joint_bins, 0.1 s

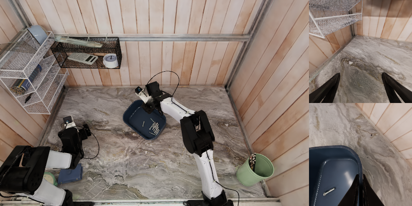R joints 28 129 104 -25 -4 -23, 516 -22 93, 53 36 -77, 73 -66 19, 5. L joints -2 91 18 52 -23 -7, 372 349 92, 88 34 -32, 36 -93 -1, 86. Camera -123 -61 883, 64 -1 -77, -1 -100 0

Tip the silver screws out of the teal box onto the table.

128 128 129 127 128 128 0 128 128 128 128 128 128 255
